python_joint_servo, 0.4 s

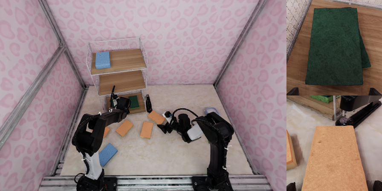R joints 21 119 36 56 -27 -13, 382 -76 16, 57 71 -41, 78 -63 0, 87. L joints -19 108 62 -8 -28 -32, 450 235 61, 64 28 -72, 40 -92 0, 79. Camera -113 57 894, 64 0 -77, -1 -100 -1
right.servo_j([0.359, 2.071, 0.635, 0.973, -0.471, -0.231])
right.gripper.move(0.087)
left.servo_j([-0.327, 1.879, 1.085, -0.134, -0.485, -0.559])
left.gripper.move(0.079)

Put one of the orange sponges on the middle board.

right.servo_j([0.365, 2.118, 0.636, 1.035, -0.460, -0.211])
right.gripper.move(0.088)
left.servo_j([-0.420, 1.758, 0.962, -0.266, -0.641, -0.832])
left.gripper.move(0.080)
